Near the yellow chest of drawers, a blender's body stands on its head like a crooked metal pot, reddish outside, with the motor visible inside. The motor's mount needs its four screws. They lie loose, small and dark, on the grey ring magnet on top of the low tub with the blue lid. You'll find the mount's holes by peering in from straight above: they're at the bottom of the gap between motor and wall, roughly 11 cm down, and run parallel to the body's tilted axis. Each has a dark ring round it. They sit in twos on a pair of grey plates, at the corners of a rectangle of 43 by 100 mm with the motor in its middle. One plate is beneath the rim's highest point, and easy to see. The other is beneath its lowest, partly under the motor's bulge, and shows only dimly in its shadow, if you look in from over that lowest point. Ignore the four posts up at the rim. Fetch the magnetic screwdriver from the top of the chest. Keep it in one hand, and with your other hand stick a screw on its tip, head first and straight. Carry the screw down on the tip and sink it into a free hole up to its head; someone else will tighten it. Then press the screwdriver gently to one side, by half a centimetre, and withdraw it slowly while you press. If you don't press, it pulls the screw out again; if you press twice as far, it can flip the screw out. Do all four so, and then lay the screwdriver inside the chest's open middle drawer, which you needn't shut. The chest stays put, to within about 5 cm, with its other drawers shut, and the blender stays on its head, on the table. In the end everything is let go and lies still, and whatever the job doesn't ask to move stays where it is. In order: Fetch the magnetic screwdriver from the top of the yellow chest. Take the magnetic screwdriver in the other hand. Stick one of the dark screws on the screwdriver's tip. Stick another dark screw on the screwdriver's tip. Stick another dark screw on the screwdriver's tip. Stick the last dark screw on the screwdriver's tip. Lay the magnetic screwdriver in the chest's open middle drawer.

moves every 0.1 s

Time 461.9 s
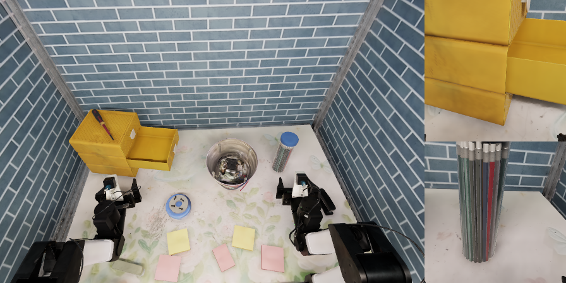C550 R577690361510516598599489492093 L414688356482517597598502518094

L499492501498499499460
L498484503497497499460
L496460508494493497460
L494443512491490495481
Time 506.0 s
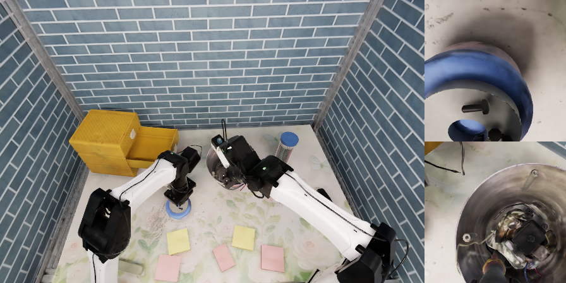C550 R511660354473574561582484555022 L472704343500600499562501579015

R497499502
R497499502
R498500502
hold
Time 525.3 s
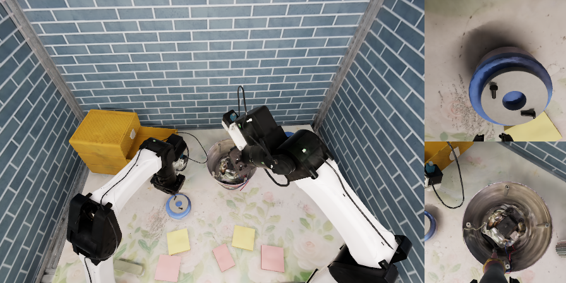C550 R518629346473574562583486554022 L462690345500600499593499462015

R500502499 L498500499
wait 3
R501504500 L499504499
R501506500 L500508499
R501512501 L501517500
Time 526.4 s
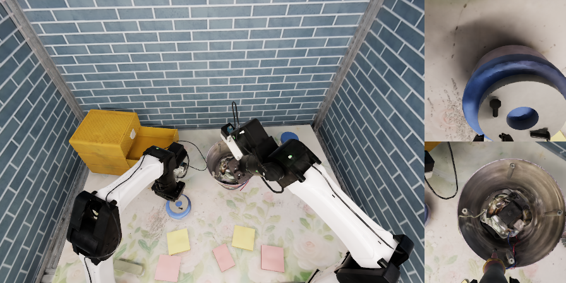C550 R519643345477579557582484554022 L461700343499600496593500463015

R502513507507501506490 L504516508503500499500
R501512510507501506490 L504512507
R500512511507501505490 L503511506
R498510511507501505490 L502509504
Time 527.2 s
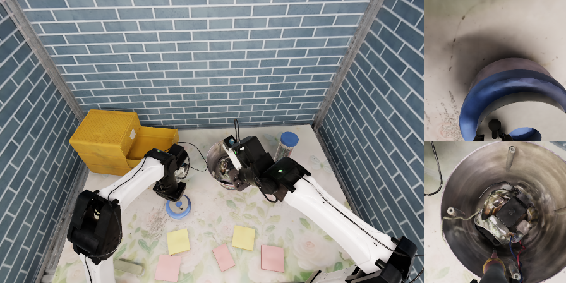C550 R520657349477576560585485551022 L462702345500600498593499463015

R501498506505500503490 L501506502
R501498504504500503490 L501506501
R500496504504500503490 L501503500
R500497505504500503490 L500501501
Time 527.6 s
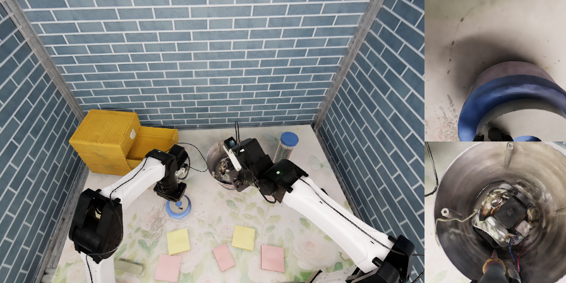C550 R520660350478576561585485550022 L462704345500600498593499463015

R500496504504500503490
R501496504504500503490
R500495503504499503490
R500493502504499503490
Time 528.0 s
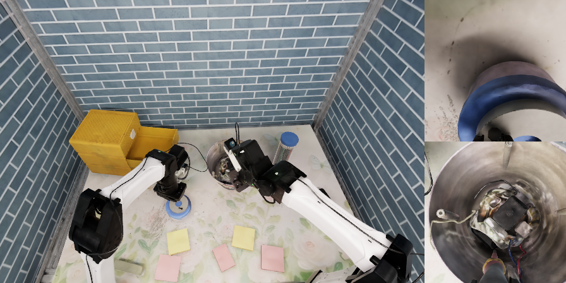C550 R520662351478576561586485550022 L462704345500600498593499463015

R500491501504499503490
R500490501503499502490
R500490501503499502490
R500490501503499502490
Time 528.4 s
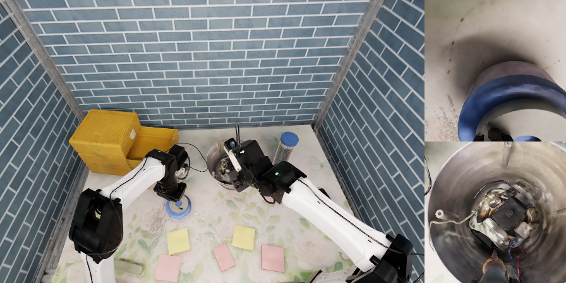C550 R521662351478576562586485549022 L462704345500600498593499463015

R500490501503499502490
R499492500503499502490
R499495500
hold
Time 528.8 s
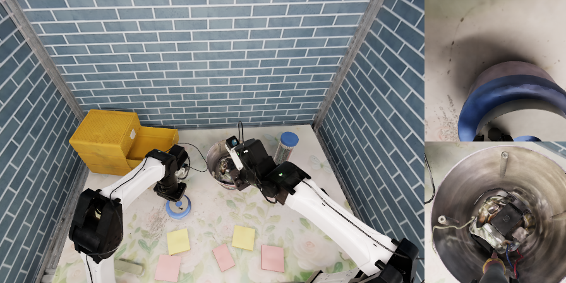C550 R521659352476573564586485549022 L462704345500600498593499463015

R499503500
R499503499
R500503500
R500503500
R500503500
R500503500
R500503500
R500503500
R500503500
R500503500 L500500500500500500485
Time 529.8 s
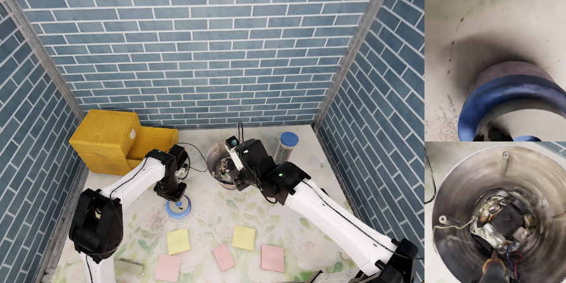C550 R520659351476573564586485550022 L462704345500600498593499463015

R499504500 L500500500500500500485
R499504500 L501500499500500499495
R499504500
R499502501
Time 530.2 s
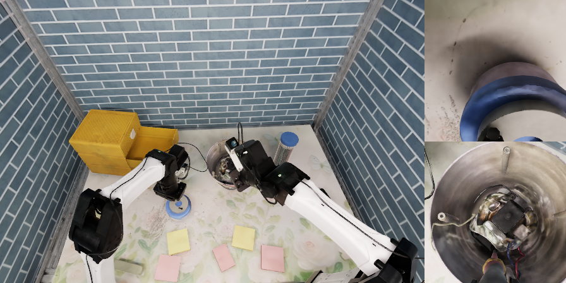C550 R521660351476574563586485550022 L462704345499600499593500463003

hold
L500500498
hold
L501501498
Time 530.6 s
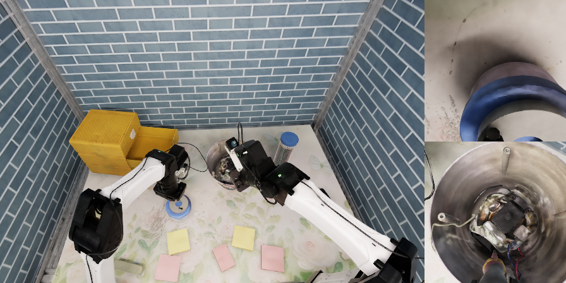C550 R521660351476573563586485550022 L462704345499600499593500463003

L501501498
L501500498
hold
L501500498
L501500498
L501501498
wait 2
R500501500
R500503500
R500503500
R501503500
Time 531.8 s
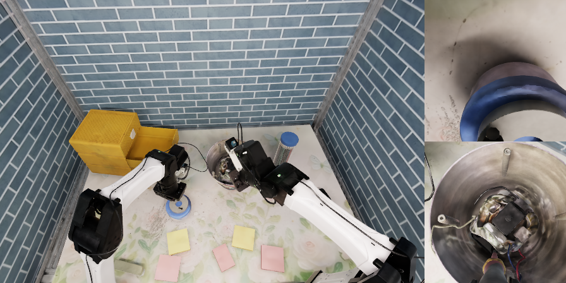C550 R520661352476573564586485550022 L462704345499600499593500463003

R501502500
R501502500
R500502499
R500502499
R501502499
R501502500
hold
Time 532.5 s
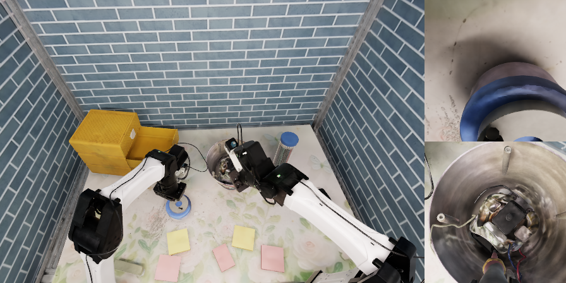C550 R520661352476573563586485550022 L462704345499600499593500463003

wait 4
R500501500
R500503500500499499490
R500503500
hold
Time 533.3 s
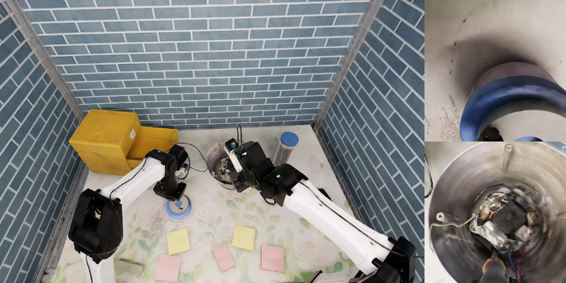C550 R520662352476574563585485550022 L462704345499600499593500463003

hold
hold
hold
hold
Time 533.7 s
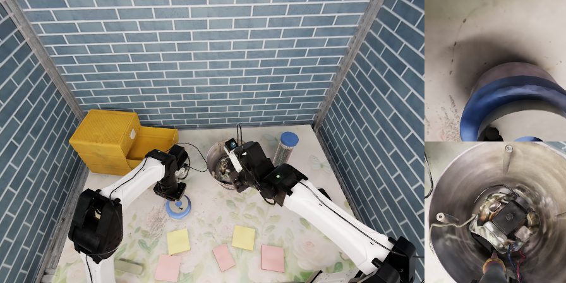C550 R520662352476573563585485550022 L462704345499600499593500463003

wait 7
R500501500
R500502501
R500502501
hold
hold
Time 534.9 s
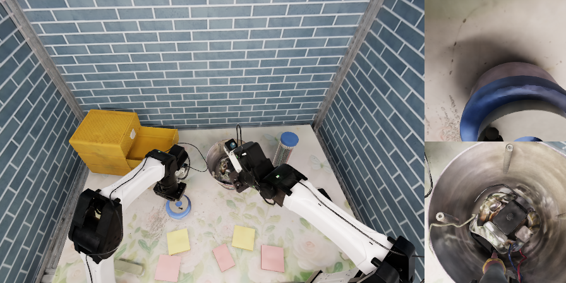C550 R520663352476574563585484550022 L462704345499600499593500463003

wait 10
R500503500
R500505501
R500507500
R500508500500499499490
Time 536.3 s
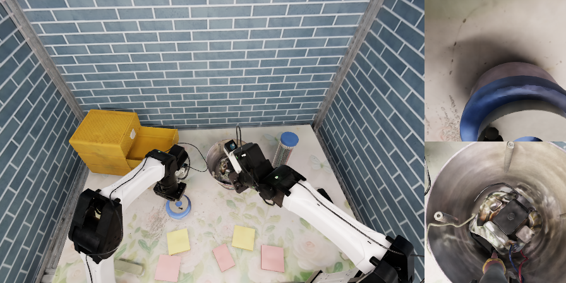C550 R520664352476574563585484550022 L462704345499600499593500463003

R498508498500498496490
R496507495500497494490
R493507495500496490490
R490508495500496487490
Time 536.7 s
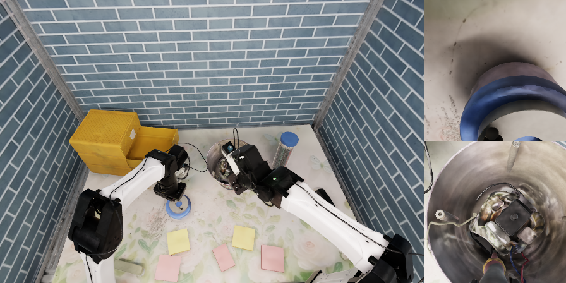C550 R519665352477573564583480552022 L462704345499600499593500463003

R488509495499495485490
R488510496498495484490
R489511495498495484490
R489512493498495483490
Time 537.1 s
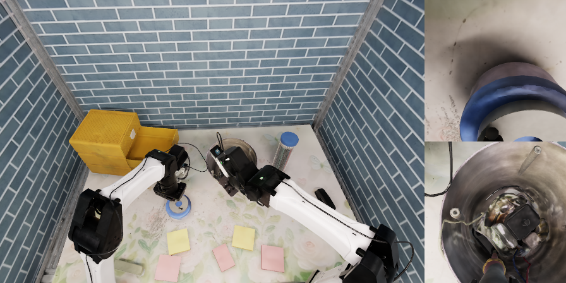C550 R514666351483574565576469556022 L462704345499600499593500463003

R489513492497495483490
R490514492497495482490
R490515492497495482490
R491516491497495482490
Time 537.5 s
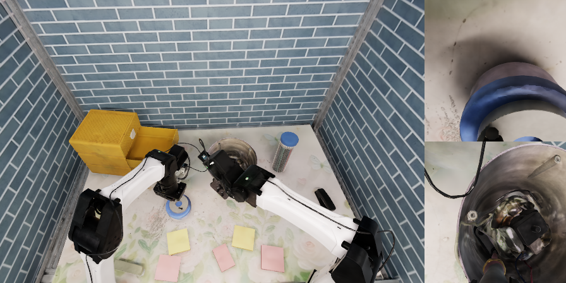C550 R509667350491575565568457559022 L462704345499600499593500463003

R492514493496495485490
R494511495496496487490
R497507498496498490490 L500498498
R497504499496499493490 L500495498
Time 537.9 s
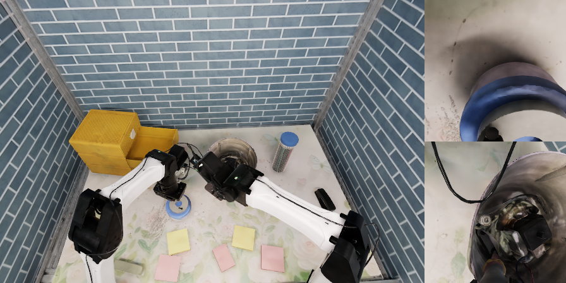C550 R507668350495576565561451562022 L462704345499600499593500463003

R499502499496500495490 L500487497
R500500498497500496490 L500478497
R501499497498500497490 L500465493502501498498
R501497496498500497490 L500452491505501497498
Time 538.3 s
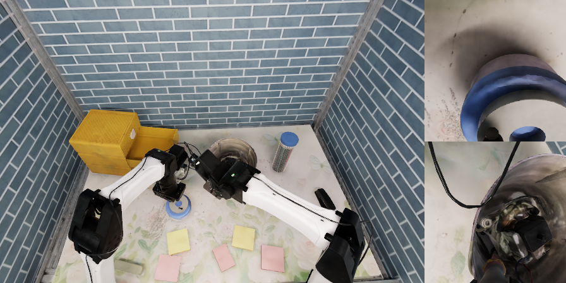C550 R506668351496577564560451563022 L461702343498600496593500463003

R503494496498501499490 L500441489509502494498
R504490496498501501490 L500433487512503493498
R506487495499502502490 L501433485513504492498
R508482494499503506490 L502437483514506492498
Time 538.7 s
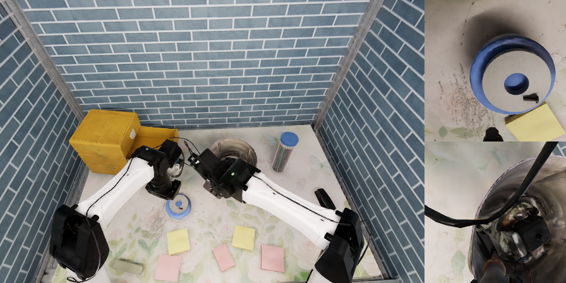C550 R506667351496578563560451563022 L460687340502600506593500462003

R511476493499504509490 L503441481514507492498
R512472493499505510490 L503449483513506492498
R514462491499504512490 L505453482515507492498
R514456489499502513490 L508456483517508491498
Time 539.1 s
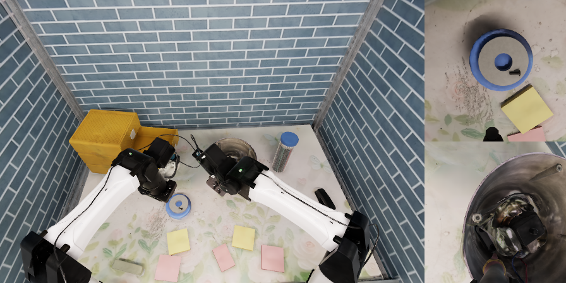C550 R508663350492578562565457563022 L461675334508598517590500457003

R515449487498500514490 L514462486520509489498
R516444485498499514490 L519464493524510487498
R514443483498497514490 L524474500526510486498
R513446482497496512490 L528479507527510485498
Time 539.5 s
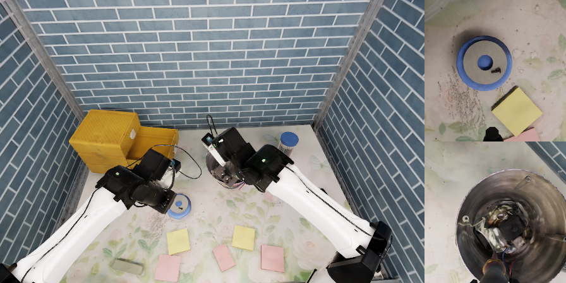C550 R511647350481577561570468563022 L465671328519593531586500449003

R510462483497496508490 L524481511523507488498
R508463483497495508490 L526479515524507487498
R507463483497494508490 L529477516526507485498
R507466485498495507490 L524477513523506487498
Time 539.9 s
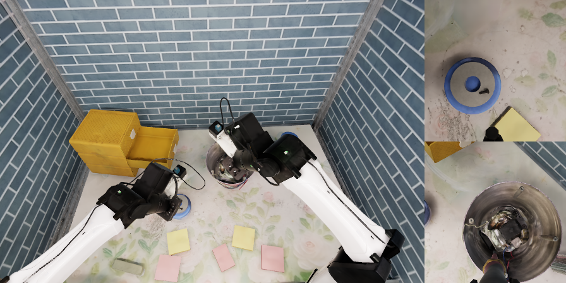C550 R513635347471575560571475566022 L470674329527586542582502443003

R502468483498495508490 L527474514526507485498
R498477479495494507490 L530472516529508483498
R492481473494493509490 L534475513531509482498
R487484469493493510490 L536471514533510481498
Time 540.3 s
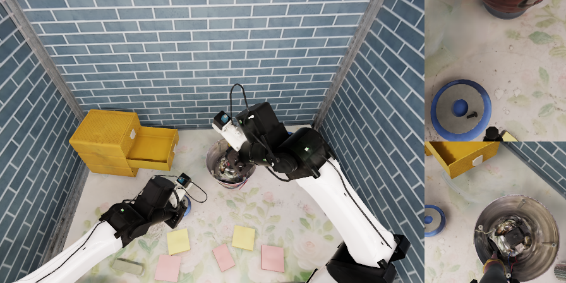C550 R512626344462572557569482570022 L476678329538576553578505437003

R483494463491494510490 L539465517534509480498
R482494460492494511490 L537462517534509480498
R486493466494496510490 L530458516529506482498
R491492471495498509490 L529456515529506481498
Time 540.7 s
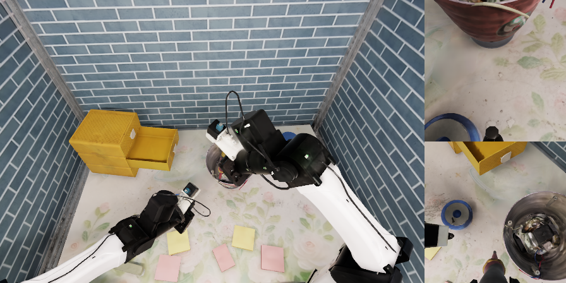C550 R507627335454574549566491575022 L484681331549560563573511433003

R492490476497499509490 L529455514529507481498
R492493479497499508490 L527459510526507482498
R494492483498499507490 L525461509524506484498
R496490488499500506490 L524461508522506485498
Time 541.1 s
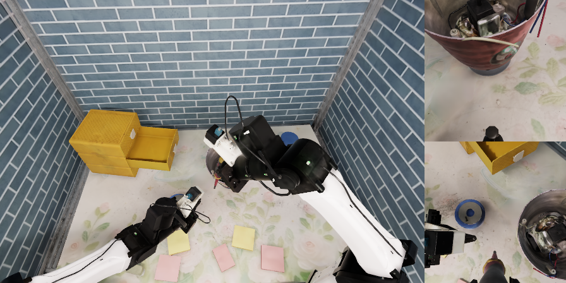C550 R505628331451574546565496576022 L489680333557545569570516431003

R497490489500500505490 L522462507520505486498
R498490489500500505490 L520464506519505486498
R499490490500500505490 L518464505517505487498
R500490491500500505490 L517466504517505488498
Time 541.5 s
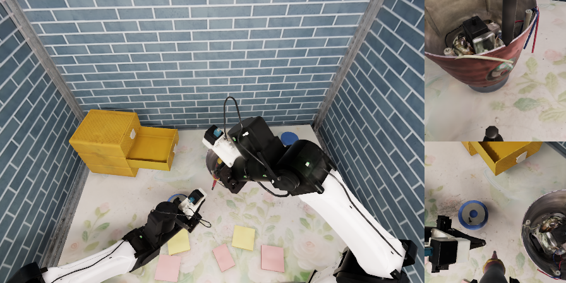C550 R504628330450574545565498576022 L492680334561535571569520431003

R501490491500500504490 L517465503516505488498
R501491492500500504490 L514466502514504489498
R501491492500500504490 L512467501512504490498
R501491493500500503490 L510467501510503491498
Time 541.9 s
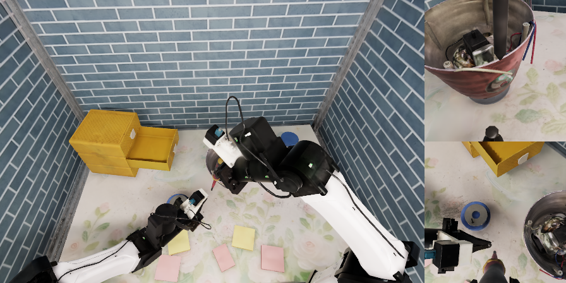C550 R504626329448573545565499576022 L494678335563528572569522431003

R501494495 L509470500509503492498
R500498498 L508473499508503493498
L508474499507503494498
L507478499506503495498
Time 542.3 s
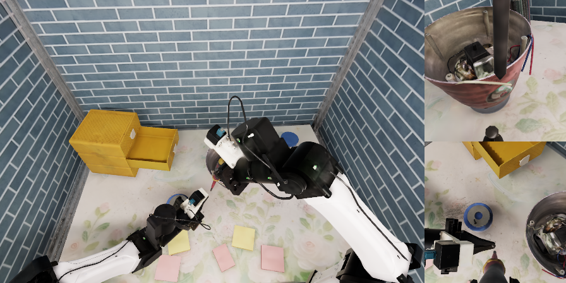C550 R504625328447572545565500576022 L495676335565524572569523431003

L505482500504502496498
L503484501503501497498
L502487501502500497498
L501489501
